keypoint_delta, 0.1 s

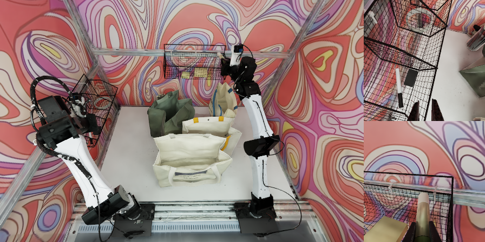R 229 410 747, -30 -3 95, 95 6 30, 17. L -371 493 388, -18 69 70, 97 -1 26, 13. Camera 886, 1 78 63, 100 -1 0

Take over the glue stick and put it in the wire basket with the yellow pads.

R504499500505503502496500500 L499501501495502499504502501
